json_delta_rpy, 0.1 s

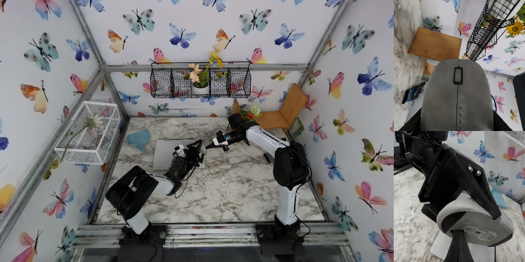R 350 1 196, -20 91 -35, 86 34 39, 0. L 355 38 198, 81 -58 3, 12 22 97, 62. Camera -119 65 884, 64 -1 -77, -1 -100 0

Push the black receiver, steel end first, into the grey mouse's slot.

{"right": {"position": {"x": 0.3, "y": -2.3, "z": 0.3}, "rotation": {"roll": 0.2, "pitch": 0.1, "yaw": 0.0}}, "left": {"position": {"x": 0.3, "y": 0.5, "z": 0.1}, "grip": 0.55}}
